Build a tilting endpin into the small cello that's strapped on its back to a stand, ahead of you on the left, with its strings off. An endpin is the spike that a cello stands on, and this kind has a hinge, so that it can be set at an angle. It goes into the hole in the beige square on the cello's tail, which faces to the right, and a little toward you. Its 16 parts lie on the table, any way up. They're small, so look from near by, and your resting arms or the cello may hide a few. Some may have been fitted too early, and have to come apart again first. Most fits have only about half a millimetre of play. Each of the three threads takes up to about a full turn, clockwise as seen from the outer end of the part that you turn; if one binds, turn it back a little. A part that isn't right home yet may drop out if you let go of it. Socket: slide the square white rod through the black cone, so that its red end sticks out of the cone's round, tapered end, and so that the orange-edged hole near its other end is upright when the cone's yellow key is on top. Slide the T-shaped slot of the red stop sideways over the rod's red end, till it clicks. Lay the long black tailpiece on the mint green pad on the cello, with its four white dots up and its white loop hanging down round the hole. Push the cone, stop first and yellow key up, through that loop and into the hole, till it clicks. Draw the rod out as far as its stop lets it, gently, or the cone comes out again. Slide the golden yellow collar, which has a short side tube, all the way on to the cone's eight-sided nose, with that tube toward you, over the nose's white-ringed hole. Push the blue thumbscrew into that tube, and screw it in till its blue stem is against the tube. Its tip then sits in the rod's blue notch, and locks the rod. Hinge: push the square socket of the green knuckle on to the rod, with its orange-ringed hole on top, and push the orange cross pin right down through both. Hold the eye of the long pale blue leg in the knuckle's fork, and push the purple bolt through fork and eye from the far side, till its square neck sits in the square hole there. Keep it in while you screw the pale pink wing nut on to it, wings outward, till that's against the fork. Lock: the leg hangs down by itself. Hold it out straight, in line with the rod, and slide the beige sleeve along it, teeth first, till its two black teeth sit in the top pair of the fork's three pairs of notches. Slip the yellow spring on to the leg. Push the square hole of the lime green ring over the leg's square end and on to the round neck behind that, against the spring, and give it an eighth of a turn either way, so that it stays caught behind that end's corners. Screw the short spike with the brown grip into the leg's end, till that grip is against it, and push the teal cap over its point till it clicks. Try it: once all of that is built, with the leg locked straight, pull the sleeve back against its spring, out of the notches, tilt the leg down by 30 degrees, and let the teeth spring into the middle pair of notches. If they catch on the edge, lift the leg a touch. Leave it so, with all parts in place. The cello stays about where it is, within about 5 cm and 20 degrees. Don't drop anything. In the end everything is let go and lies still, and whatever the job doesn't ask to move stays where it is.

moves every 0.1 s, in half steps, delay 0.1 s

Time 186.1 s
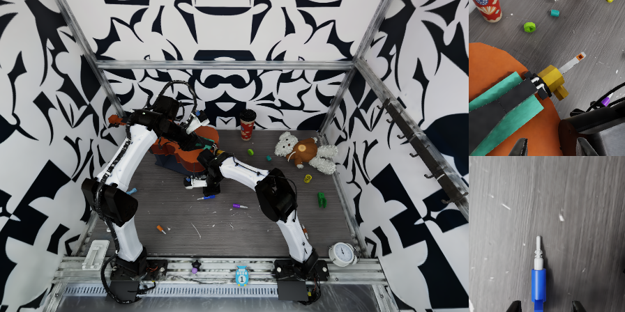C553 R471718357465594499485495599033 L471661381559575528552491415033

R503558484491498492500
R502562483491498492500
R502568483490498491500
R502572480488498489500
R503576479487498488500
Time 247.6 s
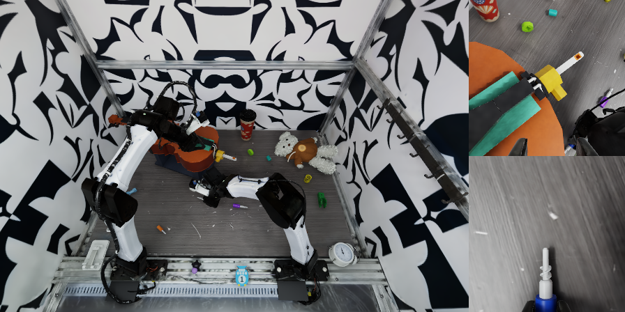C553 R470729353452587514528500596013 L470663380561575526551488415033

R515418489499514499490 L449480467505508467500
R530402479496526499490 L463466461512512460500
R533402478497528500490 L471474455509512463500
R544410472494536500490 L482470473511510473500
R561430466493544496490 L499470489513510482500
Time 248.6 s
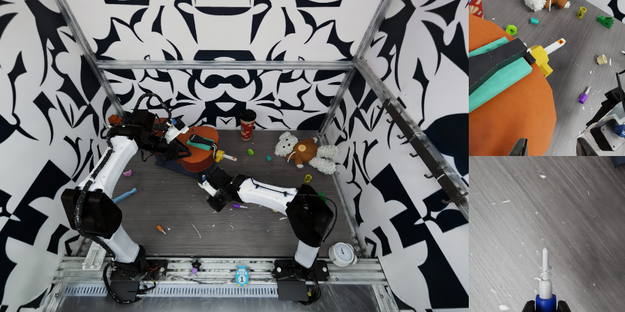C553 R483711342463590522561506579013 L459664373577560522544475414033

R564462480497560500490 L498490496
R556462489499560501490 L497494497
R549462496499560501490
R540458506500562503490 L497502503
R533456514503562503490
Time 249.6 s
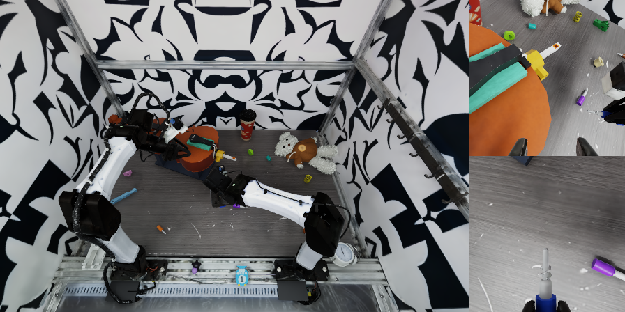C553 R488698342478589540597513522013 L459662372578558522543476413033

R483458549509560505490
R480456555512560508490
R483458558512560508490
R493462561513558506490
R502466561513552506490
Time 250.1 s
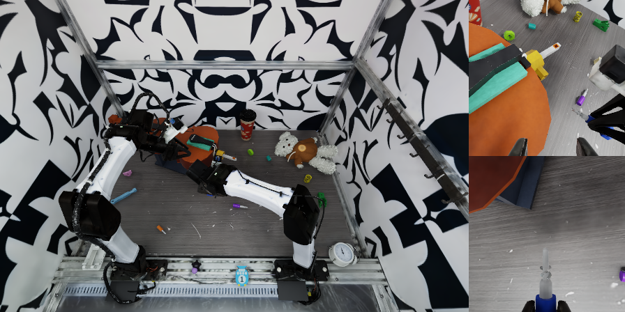C553 R479692352487586549597521490013 L459662372578558522543476413033

R511472553513544504490
R525476550511534499490
R532480545508524497490
R536482543507518495490
R536482541505514494490
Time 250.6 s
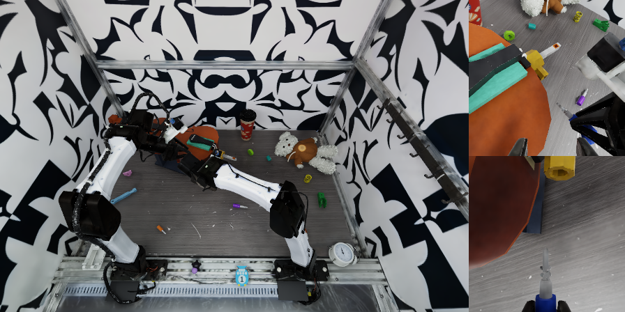C553 R475690360492584554592526472013 L459662372578558522543476413033

R530482535507510495490
R527482530507508495490
R527484530507508493490
R526482531507508495490
R524482530507508495490
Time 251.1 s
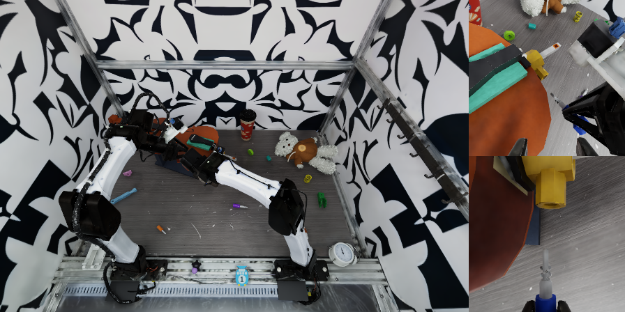C553 R477690364494584554591527469013 L459662372578558522543476413033

R525484523505506494490
R522484517505504494490
R522484514505504494490
R523486513507504493490
R523486513505504494490
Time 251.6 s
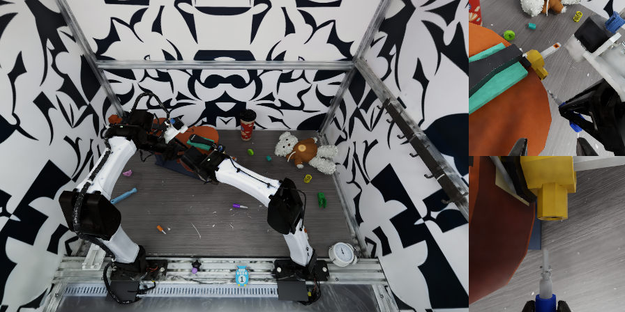C553 R477690366494584555591527467013 L459662372578558522543476413033

R521486513505504494490
R516488509504502496490
R507488504
R503492500
R500492497
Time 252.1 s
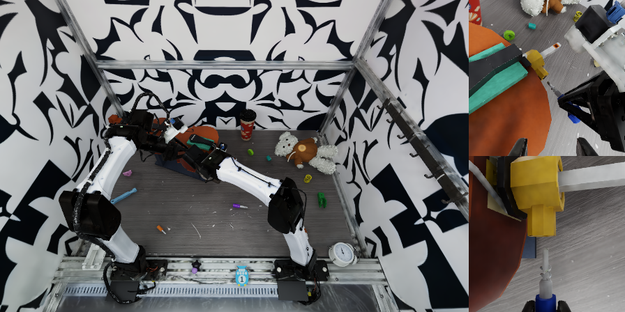C553 R480689368498583556591525466013 L459662372578558522543476413033

R499494499
R499494499
R499494499
R499494499
R499494499
R499494499
R499494499
R500494500
R500494500
R499494499
R499494499
R500494500
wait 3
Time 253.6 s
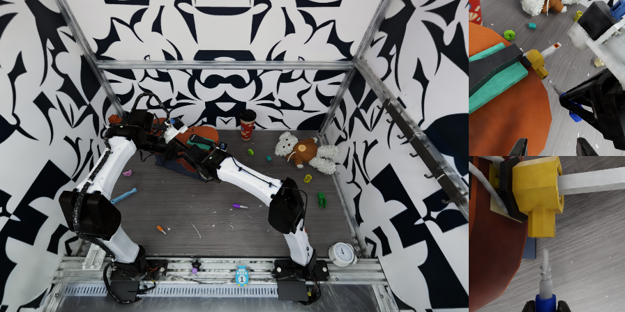C553 R480688368498582557591525467013 L459663372578558522543476413033

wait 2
R496500502501500499490
R494500503504498498490
R499500507
R502504510
R505504510
R503506508
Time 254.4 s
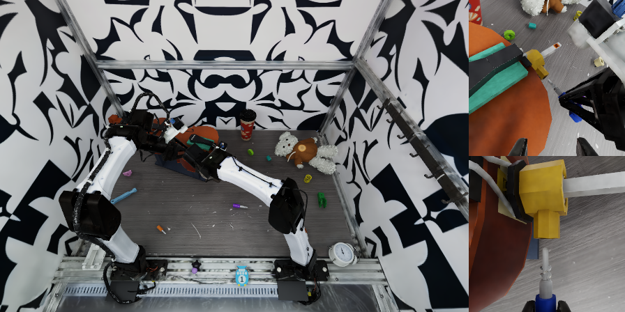C553 R480687368497582557591526467013 L459663372578558522543476413033

R503506508
R503506508
R505506507
R505506507
R505506507
R505506507503502497490
R505506507
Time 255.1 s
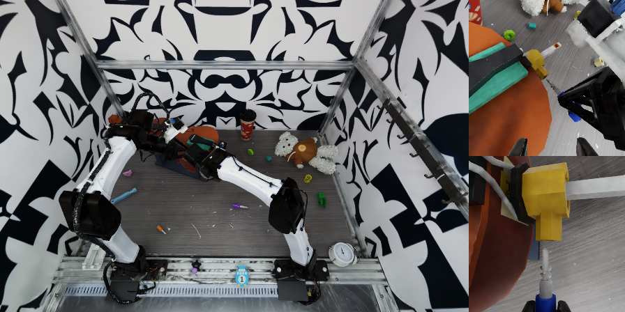C553 R480687369497581558591526468013 L459663372578558522543476413033

R503506506
R503508503
R503508503
R501510501
R501510501
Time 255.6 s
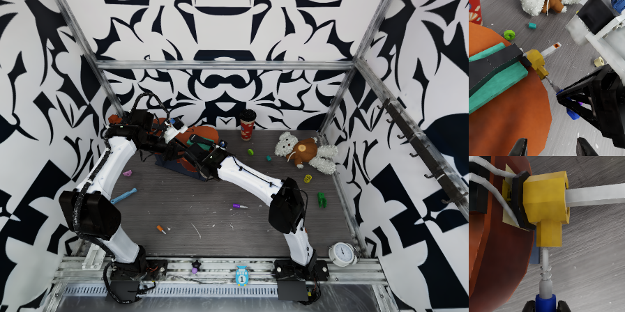C553 R480686370497581559591527468013 L459663372578558522543476413033

R501510501
R500508503
R500506503
R502506504
R499506504
R499506504
R499506504
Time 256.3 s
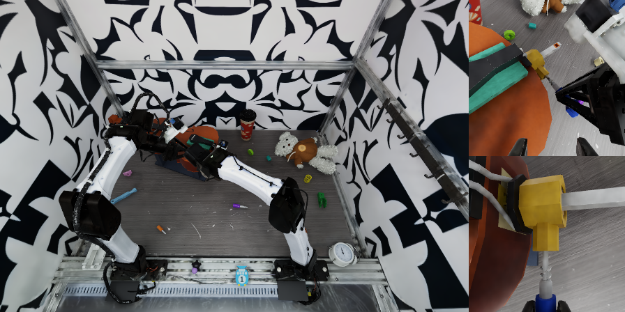C553 R481687370498581559591526467013 L459663372578558522543476413033

R497506506
R498506509
R496506513
R497506516
R495506520
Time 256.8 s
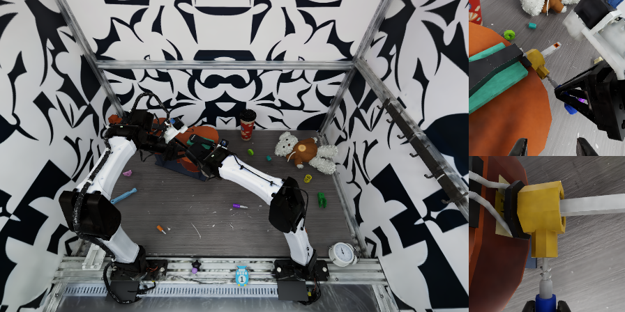C553 R482687371499581559591525467013 L459663372578558522543476413033

R493504520
R493504520
R492504517
R494504522
R498500526500502503490
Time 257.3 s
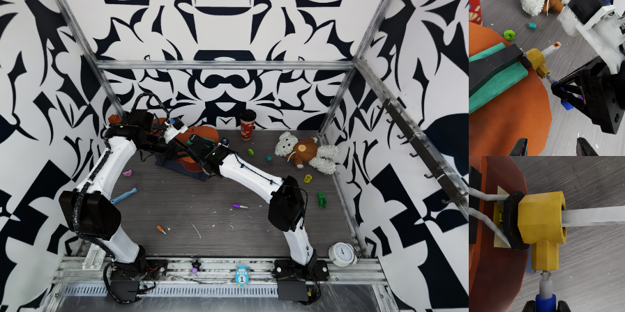C553 R483687373499581559591525468013 L459663372578558522543476413033

R500500500500500500490
hold
hold
hold
hold
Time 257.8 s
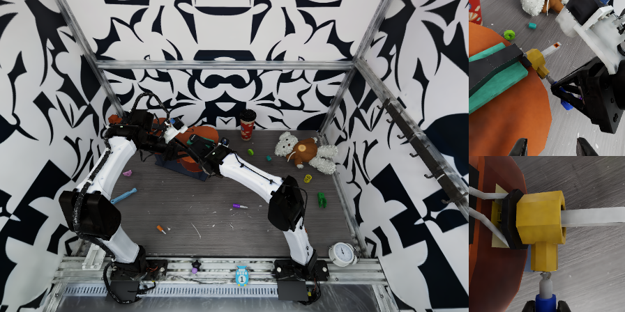C553 R483687373499581558592524468013 L459663372578558522543476413033

hold
R502494507
R502494513501504501490
R502492515
R501490520501504501490
R498492517
R498494520
R500494524
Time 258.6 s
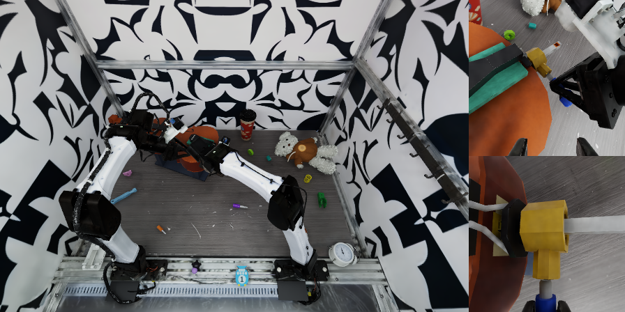C553 R483686374500581558591524467013 L459663372578558522543476413033

R501494528
R503494532
R500494530
R497496524
R497496524
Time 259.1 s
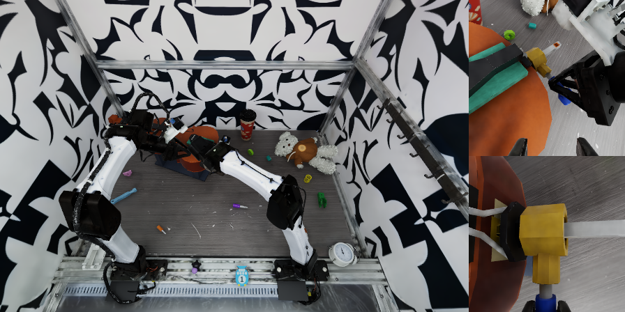C553 R484686375500582557592523467013 L459663372578558522543476413033

R497496524
R497494524504504504490
R497494524
R497496524
R497496524504504504490
R500500500500500500490
hold
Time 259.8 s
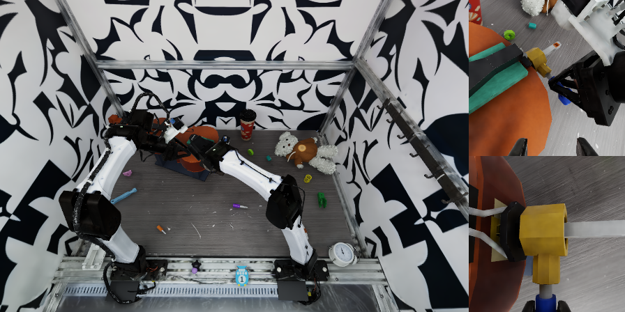C553 R484686375501582557592522467013 L459663372578558522543476413033

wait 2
R497500497
R495500493
R493500496
R491502498499500501490
R489502501496500502490
R486502501
R486502501
R485502502496502504490
R485504502497502506490
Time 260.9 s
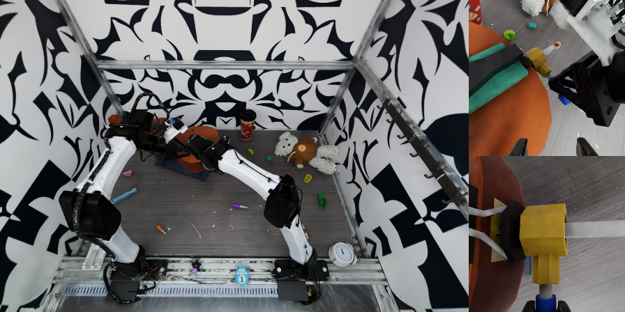C553 R484686375502583555592520467013 L459663372578558522543476413033

R485504502497502506490
R485504502499500507490
R485502502499500507490
R485502502499500507490
R486502504500500506490
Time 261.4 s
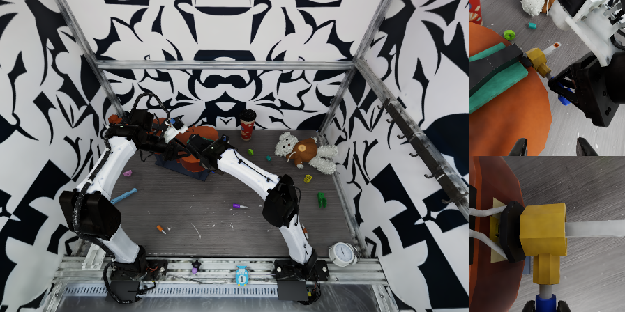C553 R484687375503584555592519465013 L459663372578558522543476413033

R487502502
R490500502
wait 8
R500500500
R500502503500502500490
hold
R502502504
R505500510503502500490
R506498514504504498490
R506498514
R506498514
R506498514
R506498514
R506498514
R506498514
R506498514
R506498514
R506498514
R506498514 L486486485500498503500
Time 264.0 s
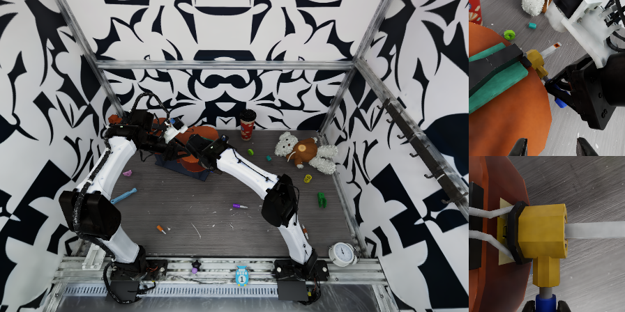C553 R482687376501584555591522465013 L459663372578558522543476413033

R506498514 L476472470500494503500
R502498507503502500518 L467458456500492506500
R499500501500500500518 L465444444503490506500
R499500501501500499515 L465436431505490507500
R507506493497500494500 L468438425503490508500
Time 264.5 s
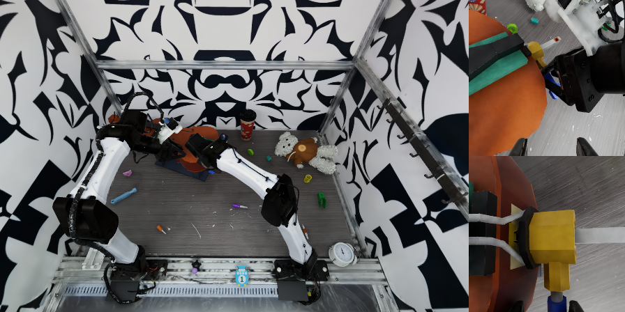C553 R481686377499583556590525465030 L454659368576560525548474416033

R509492478495500493500 L472444418500486508500
R510478468495500493500 L477450412496480510500
R512466460495500493500 L480456409495478509500
R534454466497504492500 L492466423495466506500
R554444473497510492500 L505480437493456502500
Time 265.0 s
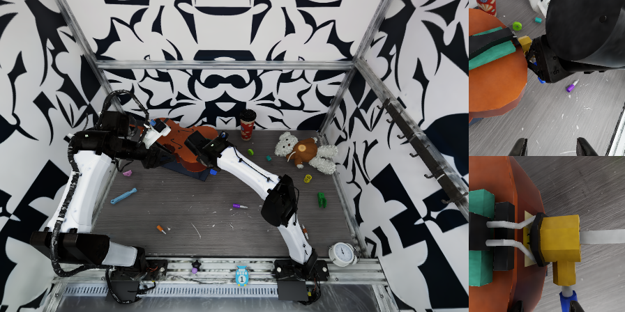C553 R480682377498582558590528465030 L449647354570562534557479421033

R554456476495508490500 L509496463493464502500
R575462492495512490500 L509498487497464497500
R592470505497516489500 L506500505500460494500
R606466514498520490500 L507504507502460491500
R586468500498514490500 L513496501508456485500
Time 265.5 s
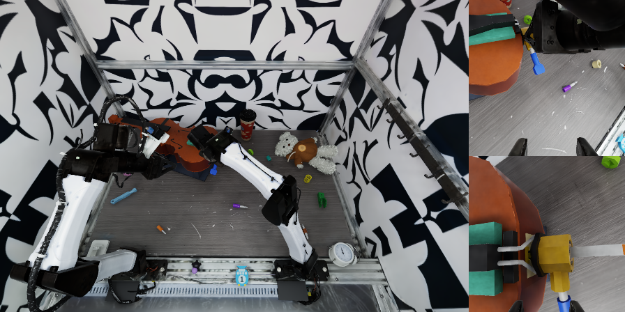C553 R485676381499580560587530460030 L452647346562565544572475435033

R560474481495508490500 L513488504512450478500
R539486468494502489500 L513490506514448470500
R528494463491500489500 L512488514515446465500
R528494463491500489500 L507490519515446460500
R528494463491500489500 L508488521516446455500
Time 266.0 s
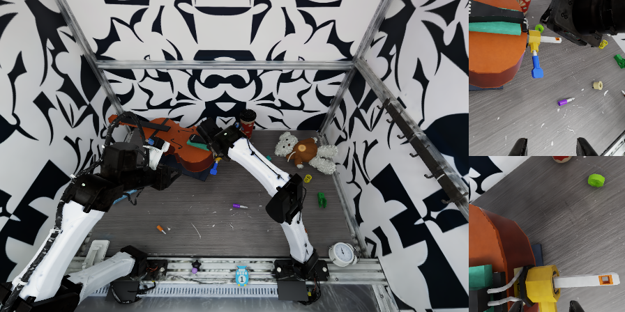C553 R492673384502579561584532456030 L456650341557558558582467453033

R525494466494498489500 L504492520516448452500
R523494472494498492500 L504490520517450448500
R516500482495500493500 L501490523517452445500
R508506494497500494500 L503488524517454442500
R503510500 L504488522515458441500
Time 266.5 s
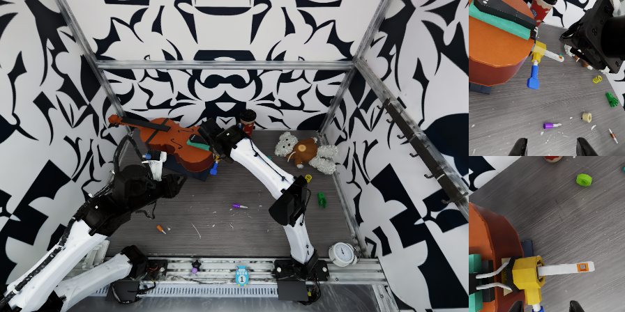C553 R495671380505580559585528455030 L460657341553544573581449472033

R499508501 L505488521515460438500
R497508503 L507490519515462435500
R497508503 L508492518515464435500
R497508503 L515498522514466434500
R497508503 L520502529513468431500
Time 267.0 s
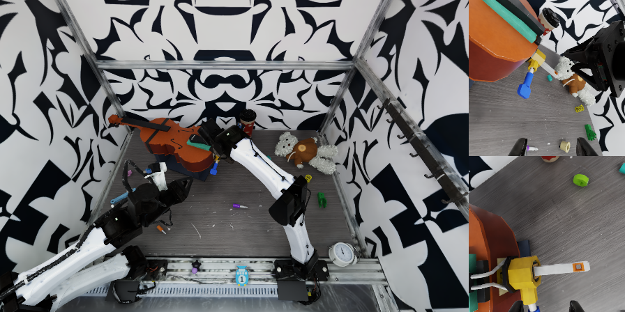C553 R495671380506581559585527455030 L464664342548528583568428485033

R497506503 L526510534512470433500
R497504503 L530520538511474437500
R497502503 L527512533511478443500
R496502504 L521508530514482445500
R497502503 L517506526517484445500
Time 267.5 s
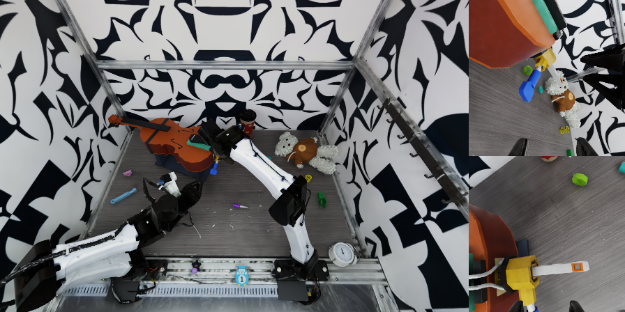C553 R495672380506581559585526455030 L471678348542519589550413495033

R497502503 L516512528517486448500
R497502503 L512512535515488454500
L506492538516488455500
L502476537518490459500
L499472534517492464500
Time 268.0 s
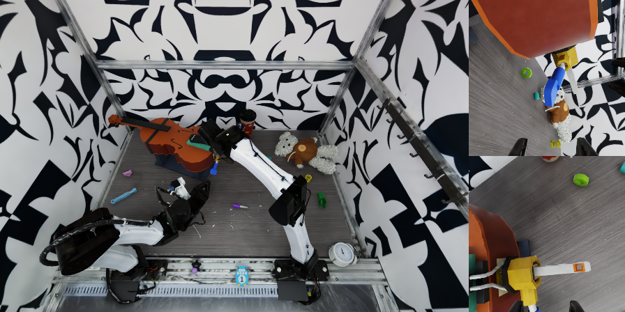C553 R495671380506581559585527455030 L476691355539512591535406497033

L500466524515494471500
L504460522514498475500
L505456521513500479500
L505462521511500485500
L507472517509500490500
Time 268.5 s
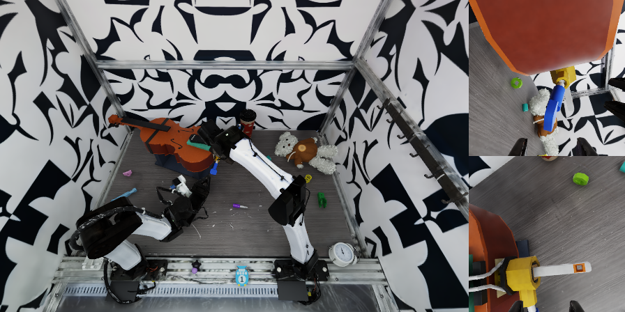C553 R495672380506581558585526455030 L477690361536504593525403495033

L508478515507500493500
L508482515507500493500
L507482517505500494500
L503484511505500494500
L502484504505500494500
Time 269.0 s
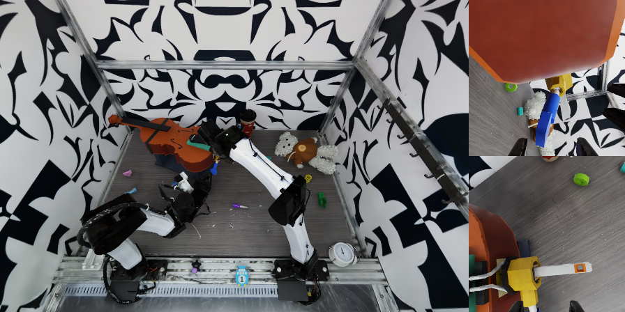C553 R495672380506581559585527455030 L478689364536503593524403494033

L500486500504500496500
L500486500504500496500
L500486500505500494500
L500486500505500494500
L500486500504500496500
L500488500
L500490500
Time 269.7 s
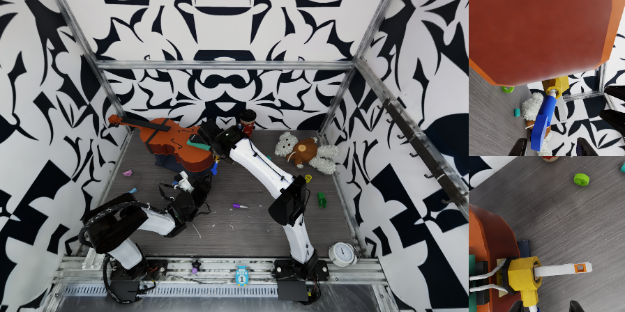C553 R495672380506581559585527455030 L478688364536501593523403493033

L500490500
L500492500
L500494500
L500494500
L499494499
L499496499
L499496499
hold
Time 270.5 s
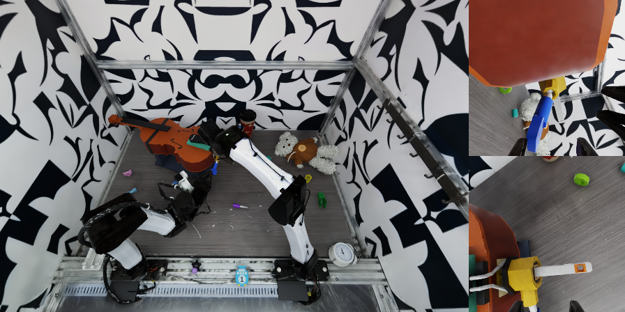C553 R495672380506581559585527455030 L478687365536500593522403492033

hold
hold
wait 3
L504500504503500508500
L510496509507498517500
L512496516507498517500
